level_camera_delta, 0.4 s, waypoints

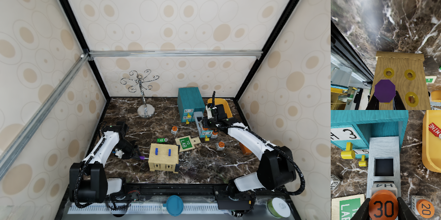R 262 725 514, -15 78 61, 99 11 10, 36. L -147 763 299, 51 85 -14, 9 10 99, 17. Camera 883, 0 76 65, 100 -1 0

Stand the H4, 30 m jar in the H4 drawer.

R507506489483501484489 L500500500500500500483
